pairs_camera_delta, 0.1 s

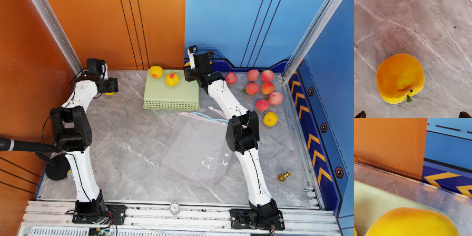R 69 -236 1045, -25 -38 89, 95 -27 15, 58. L -340 -155 1072, -3 -7 100, 100 -7 2, 77. Camera 933, -1 -51 -86

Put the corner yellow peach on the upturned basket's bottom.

R: position x=-13 y=+6 z=+19 rotation rx=+0.5 ry=-1.2 rz=-2.1 grip=-4 | L: position x=-4 y=+4 z=+3 rotation rx=-0.8 ry=-0.7 rz=+0.3 grip=+1
